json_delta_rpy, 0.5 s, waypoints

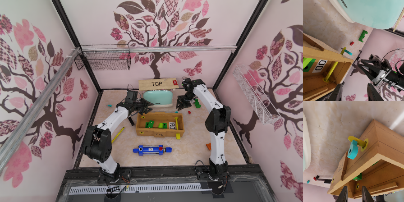R 398 -133 155, -7 39 -92, -91 -40 -10, 20. L 386 66 201, 35 -76 -54, 50 -33 80, 33. Camera -128 71 888, 64 -1 -77, -2 -100 -1

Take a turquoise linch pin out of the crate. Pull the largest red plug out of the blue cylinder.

{"right": {"position": {"x": 15.2, "y": -18.0, "z": -34.5}, "rotation": {"roll": 2.3, "pitch": 11.8, "yaw": -17.8}, "grip": 0.23}, "left": {"position": {"x": -144.9, "y": -33.6, "z": -57.4}, "rotation": {"roll": 27.0, "pitch": 10.8, "yaw": -13.9}, "grip": 0.37}}
